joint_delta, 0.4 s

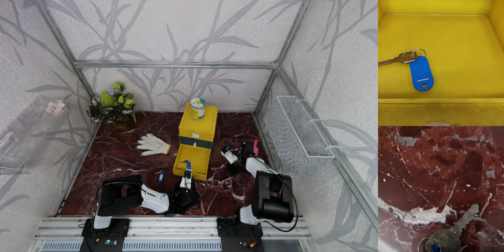R joints -9 84 39 -27 -19 -43, 288 -300 29, 35 26 -90, 59 -81 -1, 36. L joints -78 117 51 22 -57 -38, 219 -72 40, 89 -22 -39, -24 -97 0, 36. Camera -122 -65 887, 64 -1 -77, 0 -100 1

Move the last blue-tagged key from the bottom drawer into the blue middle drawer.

R658366631291568678499 L494499499491493489464
